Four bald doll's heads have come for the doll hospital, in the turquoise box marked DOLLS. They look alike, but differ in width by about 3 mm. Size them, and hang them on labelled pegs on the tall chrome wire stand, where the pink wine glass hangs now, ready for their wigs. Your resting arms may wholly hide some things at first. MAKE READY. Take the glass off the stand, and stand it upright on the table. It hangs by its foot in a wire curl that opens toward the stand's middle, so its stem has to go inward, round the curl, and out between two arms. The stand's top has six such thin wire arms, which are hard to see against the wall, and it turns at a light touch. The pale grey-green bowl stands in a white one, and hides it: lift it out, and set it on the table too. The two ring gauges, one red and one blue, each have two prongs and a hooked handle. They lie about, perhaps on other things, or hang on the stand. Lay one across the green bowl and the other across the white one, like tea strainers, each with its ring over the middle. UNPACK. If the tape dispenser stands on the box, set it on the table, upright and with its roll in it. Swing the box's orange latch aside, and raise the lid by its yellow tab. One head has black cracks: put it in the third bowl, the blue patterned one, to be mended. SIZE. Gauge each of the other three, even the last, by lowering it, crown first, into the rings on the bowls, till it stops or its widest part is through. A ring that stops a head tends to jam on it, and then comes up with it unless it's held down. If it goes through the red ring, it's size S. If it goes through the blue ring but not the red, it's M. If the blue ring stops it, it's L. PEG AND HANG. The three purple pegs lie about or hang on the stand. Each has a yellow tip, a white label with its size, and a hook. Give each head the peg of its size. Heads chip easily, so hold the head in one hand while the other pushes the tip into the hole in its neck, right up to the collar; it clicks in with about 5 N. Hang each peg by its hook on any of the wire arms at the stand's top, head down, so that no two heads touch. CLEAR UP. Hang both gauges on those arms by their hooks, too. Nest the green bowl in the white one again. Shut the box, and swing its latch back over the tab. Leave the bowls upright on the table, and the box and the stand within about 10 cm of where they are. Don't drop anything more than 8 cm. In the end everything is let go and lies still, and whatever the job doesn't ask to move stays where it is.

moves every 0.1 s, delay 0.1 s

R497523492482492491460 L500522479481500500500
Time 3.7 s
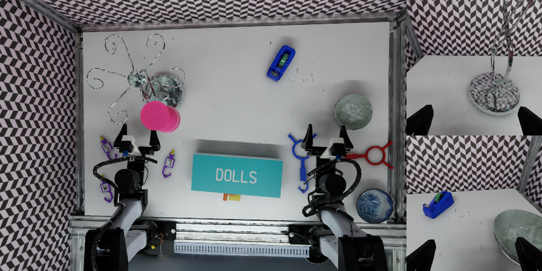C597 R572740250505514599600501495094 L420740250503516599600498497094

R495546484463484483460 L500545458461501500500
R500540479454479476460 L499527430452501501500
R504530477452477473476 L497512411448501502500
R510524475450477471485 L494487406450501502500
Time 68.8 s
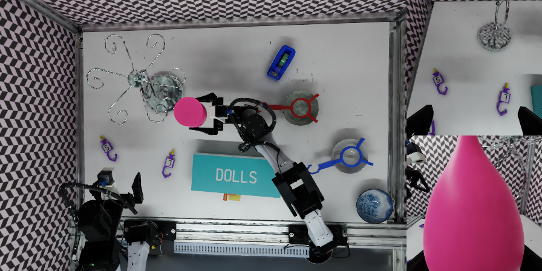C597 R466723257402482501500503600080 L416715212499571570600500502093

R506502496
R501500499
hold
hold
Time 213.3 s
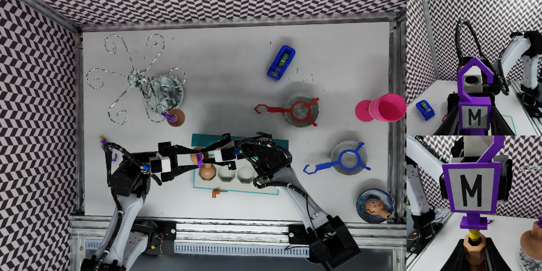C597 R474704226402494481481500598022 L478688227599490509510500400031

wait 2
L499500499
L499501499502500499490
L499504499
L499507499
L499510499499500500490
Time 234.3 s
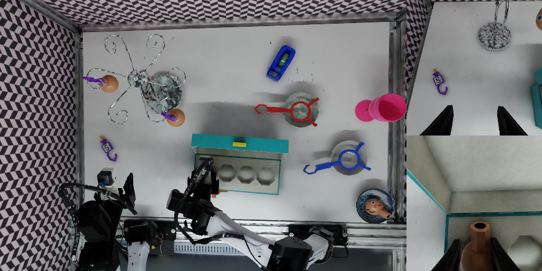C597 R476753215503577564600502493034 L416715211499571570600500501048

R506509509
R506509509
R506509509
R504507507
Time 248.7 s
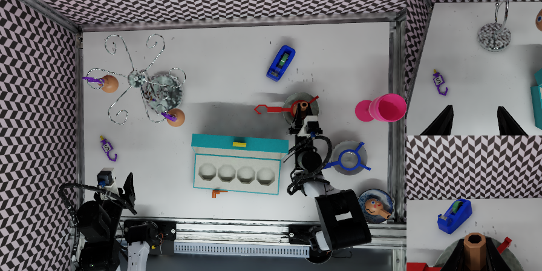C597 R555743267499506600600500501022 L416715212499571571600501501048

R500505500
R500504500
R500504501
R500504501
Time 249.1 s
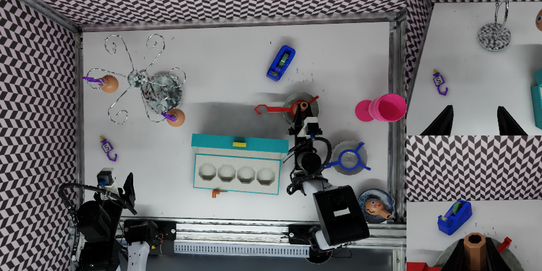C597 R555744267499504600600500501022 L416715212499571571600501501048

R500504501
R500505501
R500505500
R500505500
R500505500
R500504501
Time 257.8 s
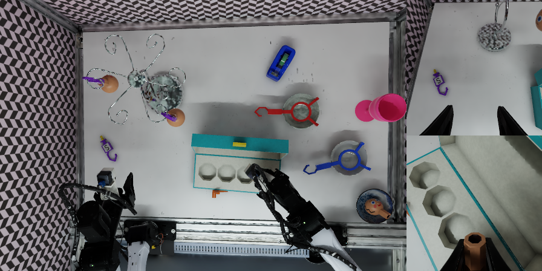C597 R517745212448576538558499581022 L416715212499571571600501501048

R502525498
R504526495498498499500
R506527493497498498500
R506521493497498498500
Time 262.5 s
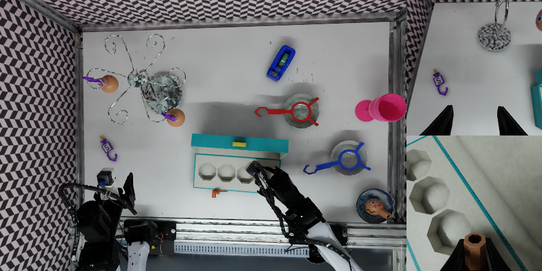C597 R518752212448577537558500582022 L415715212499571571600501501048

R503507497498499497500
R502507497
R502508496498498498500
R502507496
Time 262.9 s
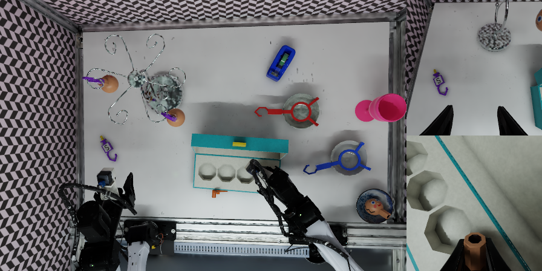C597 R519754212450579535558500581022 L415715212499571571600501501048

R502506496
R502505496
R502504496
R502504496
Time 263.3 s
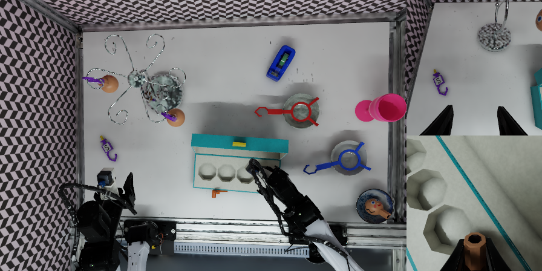C597 R519754212451580535558500582022 L415715212499571571600501501048

R502504496
R502504496
R502504496
R502504496
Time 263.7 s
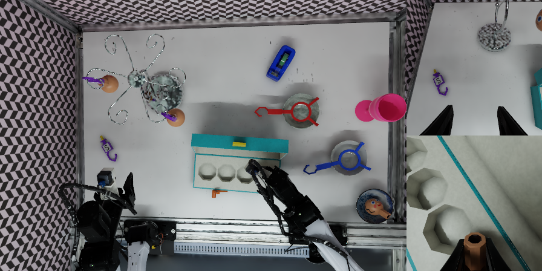C597 R519754212451580535557499582022 L415715212499571571600501501048

R501503497
R501502498
R501501498
hold
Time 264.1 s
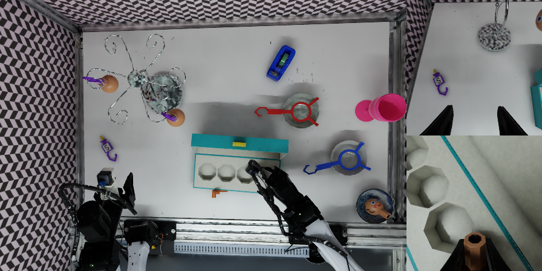C597 R519755211450580534556500583022 L415715212499571571600501501048

hold
hold
hold
hold
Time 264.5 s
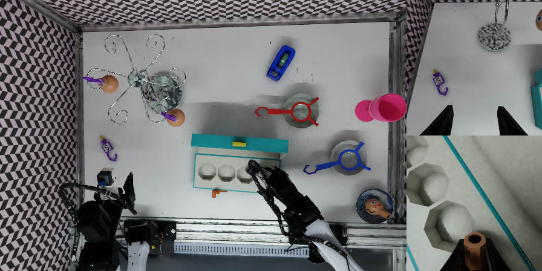C597 R519755211451580533556500583022 L415715212499571571600501501048

R502502497499500498514
R505505493497500497513
R517500485493501492509
R529494479491502488500
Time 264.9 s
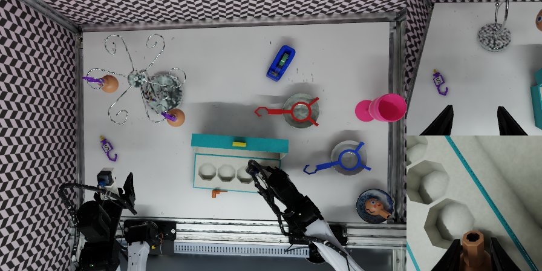C597 R520756210452582532556501583034 L415715212499571571600501501048

R528482481486503479500
R525475486482503471500
R508474499485501476500
R496479505490500483500
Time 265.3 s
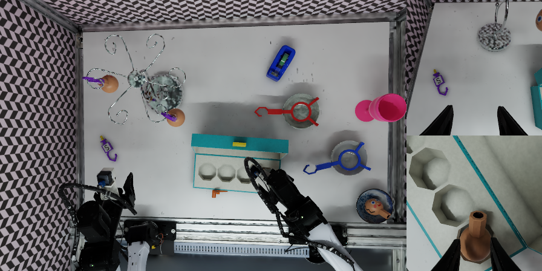C597 R524748208464591523557501582034 L415715212499571571600501501048

R500492500494500489500
R503497498496501492500
R506500497498501495500
R504499499499501496500
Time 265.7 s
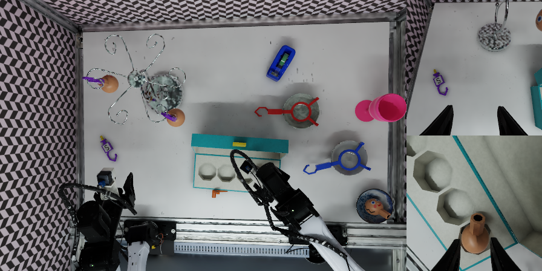C597 R523745208473595516556502583034 L415715212499571571600501501048

R502497501500501497500
R501497502
R500497502
hold
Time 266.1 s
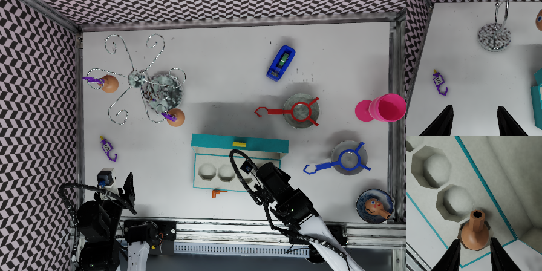C597 R523745208475595516556501583034 L415715212499571571600501501048

hold
hold
R499499500
R498499500
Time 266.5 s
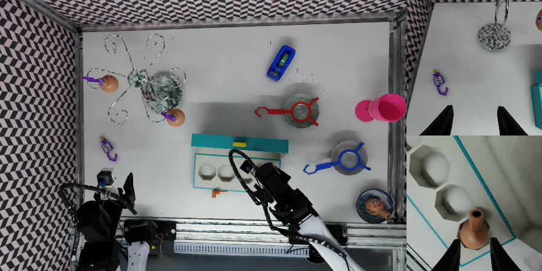C597 R523745208476596516557500582034 L415715212499571571600501501048

R498499500
hold
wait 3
R494507506500505504500
R488515512500509507500
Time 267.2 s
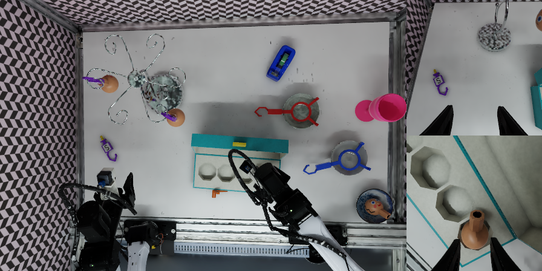C597 R523745209476596517557500582034 L415715212499571571600501501048

R488523513499509507500
R491529509498507505500
R496527503497504503500
R499524499497502501500
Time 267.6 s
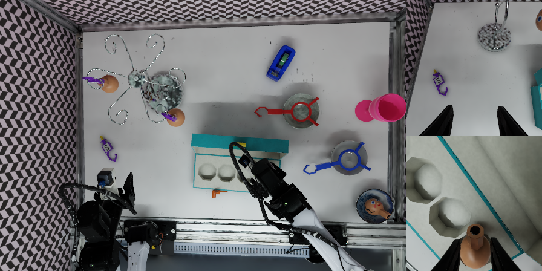C597 R520751211475595517563502578034 L415715212499571571600501501048

R500516498
R500510498
R500507498
R501506498
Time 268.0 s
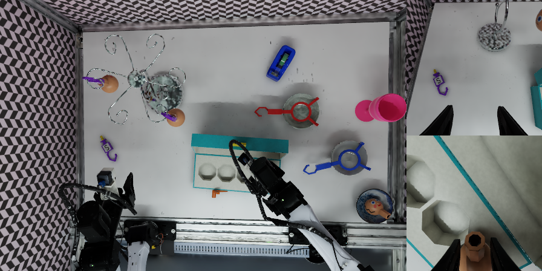C597 R520754211475596516564503577034 L415715212499571571600501501048

R501506498
R502506497
R501505497
R500503498
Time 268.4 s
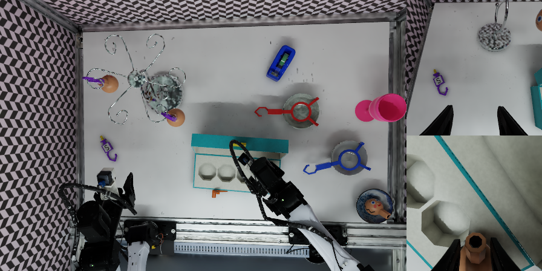C597 R520755211475595516564504577034 L415715212499571571600501501048

hold
hold
hold
R501500500500500500494
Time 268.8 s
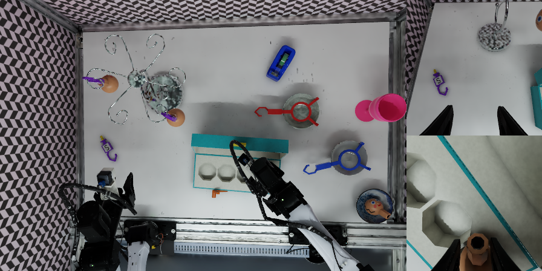C597 R520755211474595516563505577034 L415715212499571571600501501048

R501500500500500500494
R501500500500500500488
R501500500500500500488
R501500500500500500488
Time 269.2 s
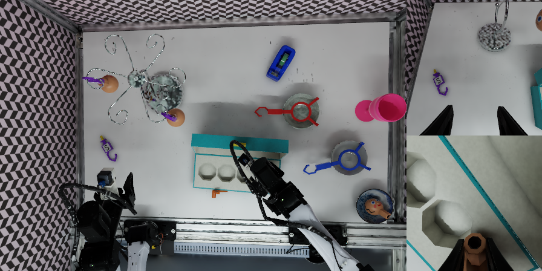C597 R520756211474595515563505577024 L415715212499571571600501501048

R501500500500500500488
R501500500500500500494
R501500500500500500494
R501500500500500500494
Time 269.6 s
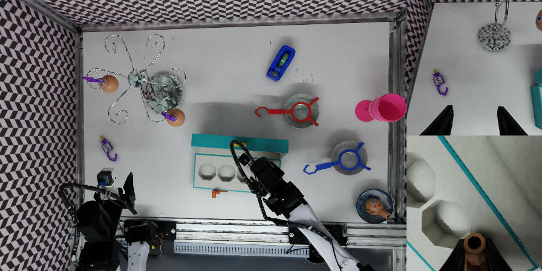C597 R520756211474595515564505577023 L415715212499571571600501501048

R500500500500500499504
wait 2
R505490495498500497500
R509480489496500496500
R509469490496500496500
R507458492497501497500
R506451490500502498500
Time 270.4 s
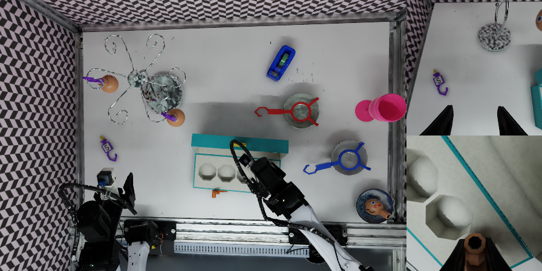C597 R521752209476596513564506577023 L415715212499571571600501501048

R504448488503503498500
R510451499513504499500
R515456511522505499500
R535460527533510498500
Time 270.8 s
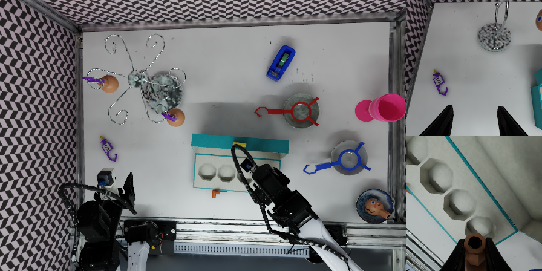C597 R522738208476595518565502576023 L415715212499571571600501501048

R551464538541514497500
R564464542547518497500
R570459548551520498500
R557458552547521507500
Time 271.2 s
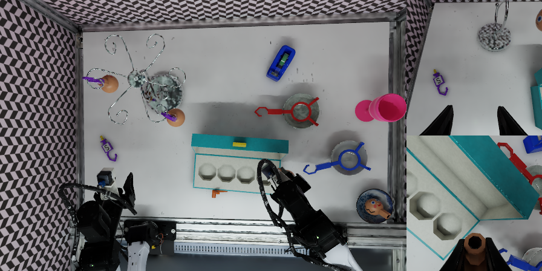C597 R538731214482584552575477563023 L415715212499571571600501501048

R545459556542520515500
R521466564530518525500
R503472568521515533500
R486477564513510534500
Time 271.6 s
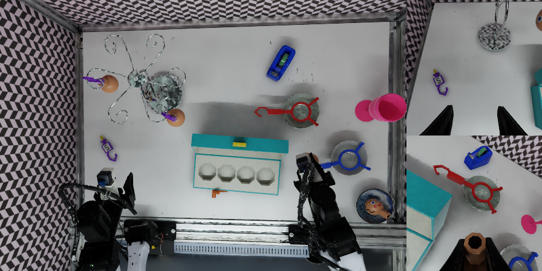C597 R555728229491562578590472533023 L415715212499571571600501501048

R480483557507508533500
R484480543506506524500
R490473536508505516500
R494471525509503510500
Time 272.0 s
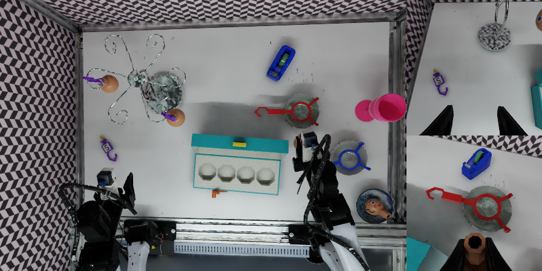C597 R552734242484563576597495524023 L415715212499571571600501501048

R496474518509502506500
R497475514508501504500
R497475513509501504500
R497476513508501503500
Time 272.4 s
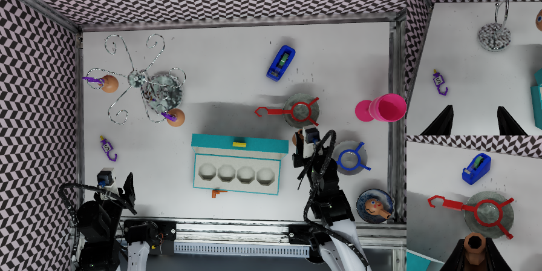C597 R551733244483562577597499523023 L415715212499571571600501501048

R498476513508501503500
R498479511507501503500
R499486507505501502500
R499495503
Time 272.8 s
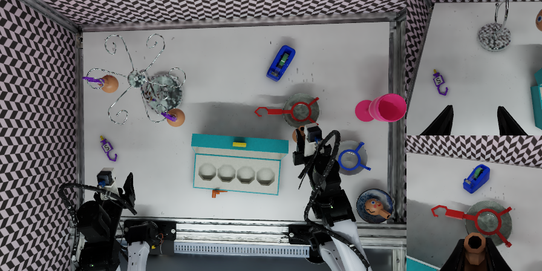C597 R551728247482557580598500522023 L415715212499571571600501501048

hold
hold
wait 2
R504488515513504502500
R508475530527509504500
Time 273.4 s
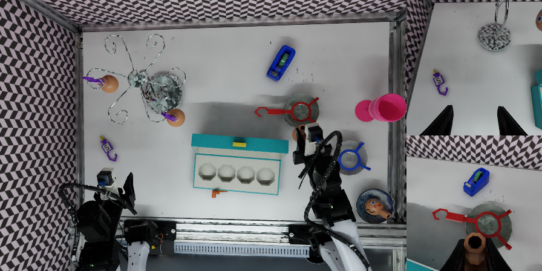C597 R550726248482555582598500521023 L415715212499571571600501501048

R513479537534512505500
R517489536534515505500
R517500530529514505500
R516503526526512504500
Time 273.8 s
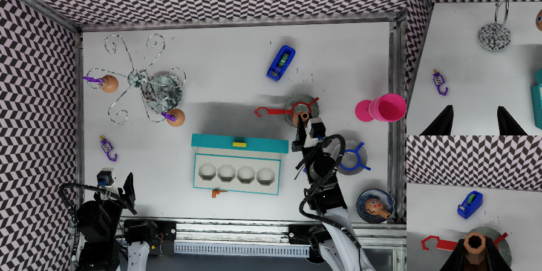C597 R552726258488533594599500513023 L415715212499571571600501501048

R512507516519508503500
R509512508512505502500
R506511500507503501500
R505513497503502500500
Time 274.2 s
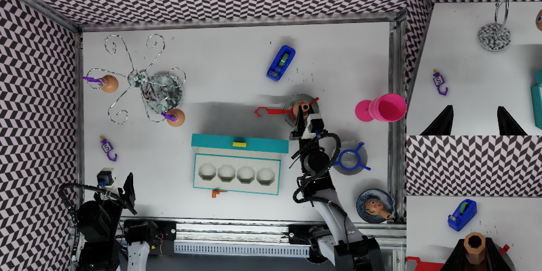C597 R554733264493520598600500507023 L415715212499571571600501501048

R506514496
R506517495
R506519495
R506519494
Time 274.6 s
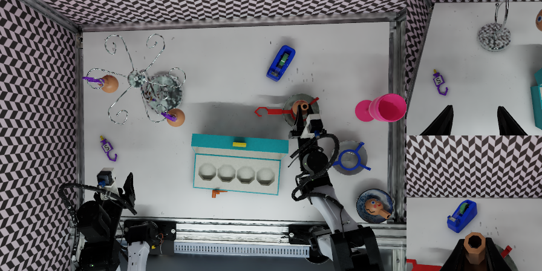C597 R554736265493517598600501507023 L415715212499571571600501501048

R505518494
R506518494
R506522493497502499500
R506525493496502499500
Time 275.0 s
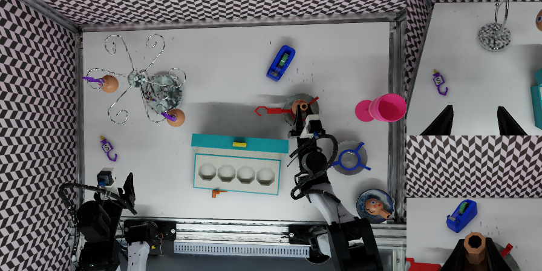C597 R554737265493514599600501507023 L415715212499571571600501501048

R506532492493502498500
R506538491491502498500
R507537490490502497500
R507536489489502497500
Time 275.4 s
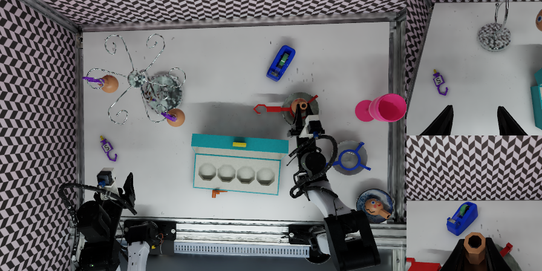C597 R553738266493511599600502507023 L415715212499571571600501501048

R506531489490502497500
R506523491492502498500
R505520492493502498500
R505520492493502498500
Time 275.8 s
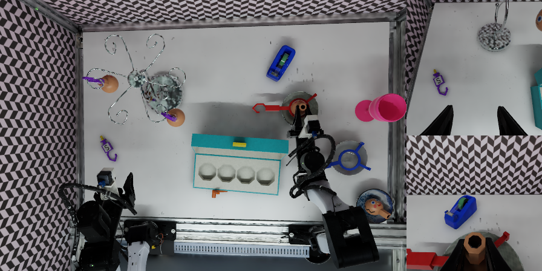C597 R554742265494515599600501506023 L415715212499571571600501501048

R504517493494501498500
R503511495496501499500
R501505498
hold
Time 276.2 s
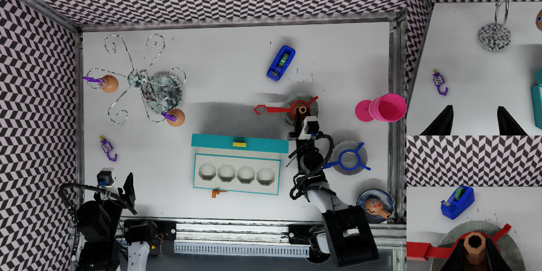C597 R555747263495521598600500505023 L415715212499571571600501501048

hold
R500498500
R500498500
R500498500
R500498500
R500498500
R500498500
R500498500
R500498500
R499499503499499500500 L493509504496496498500
R499501505497500499500 L485517507491493497500
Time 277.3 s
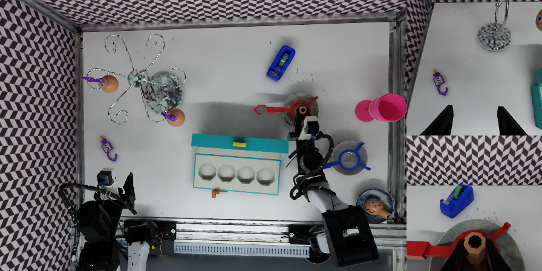C597 R555747263496521598600500504023 L415715212499571570600501501048

R498496505497500499500 L470533514482485495500
R498488505 L460544518475480493500
R498479505499499500500 L453550520470477491500
R499473504 L449552519468475491500
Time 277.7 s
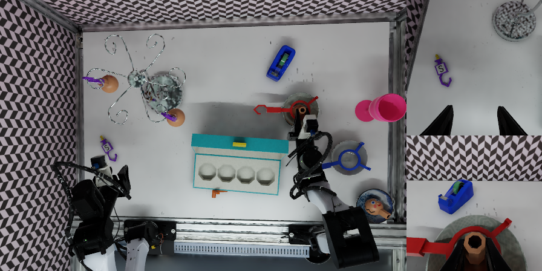C597 R555748263496526597600499504023 L406728216495585552599496516048

R498470504500499500500 L451550516468475492500
R498470504 L455547514468477492500
R498464503 L462540512473481493500
R498458503 L469534509476484494500
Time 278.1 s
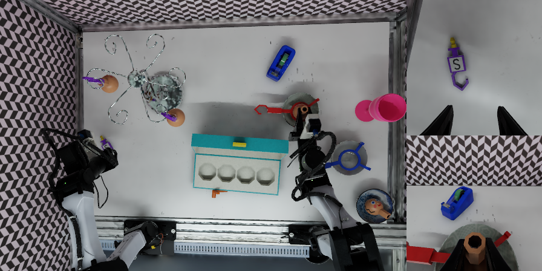C597 R555741263496526597600499504023 L390746224496598518591496541048

R498453504503499500500 L478524506483489496500
R498452506506499501500 L484517506488493497500
R498469505504499500500 L492509499492495498500
R498483503 L497504495494497498500
